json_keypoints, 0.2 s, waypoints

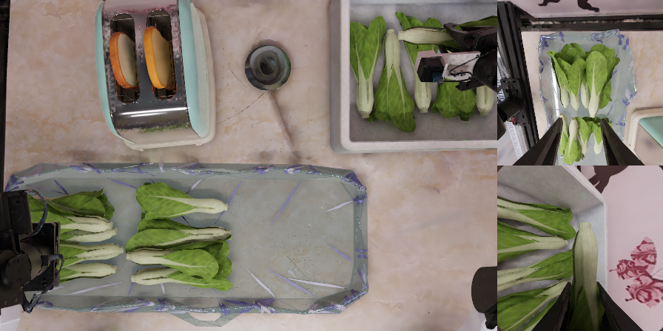R 622 -315 143, 65 40 -65, 71 -1 71, 34. L 255 374 174, -1 20 -98, 100 1 -1, 56. Camera 366 10 953, 4 3 -100, 0 -100 -3
{"right": {"points": [543.7, -362.6, 220.7, 602.5, -314.3, 124.0, 641.0, -314.9, 162.4]}, "left": {"points": [256.6, 350.1, 291.9, 292.9, 374.2, 173.9, 217.2, 373.4, 174.7]}}

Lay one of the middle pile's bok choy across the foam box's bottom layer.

{"right": {"points": [576.3, -365.9, 180.3, 640.8, -315.6, 89.1, 673.6, -315.4, 125.7]}, "left": {"points": [256.4, 350.1, 292.0, 292.6, 374.2, 174.0, 217.3, 373.5, 174.8]}}
